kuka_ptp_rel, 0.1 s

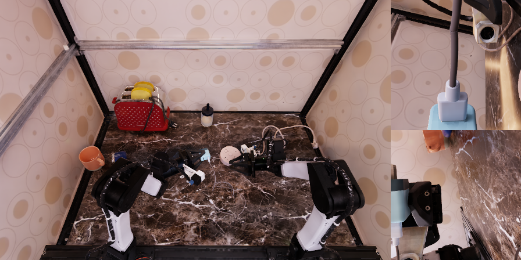R joints 8 103 47 10 -73 55, 326 -99 119, 7 98 -21, -19 -19 -96, 29. L joints -25 108 34 74 39 78, 347 32 155, 44 -90 0, -18 -9 -98, 27. Camera -124 62 885, 64 0 -77, 0 -100 1

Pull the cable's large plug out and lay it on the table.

R: PTP_REL {A1 1.00, A2 -0.26, A3 -2.17, A4 5.66, A5 0.71, A6 5.23}
R: GRIP(29.9)
L: PTP_REL {A1 0.04, A2 -0.25, A3 -0.06, A4 -0.36, A5 0.12, A6 0.14}
L: GRIP(0.4)
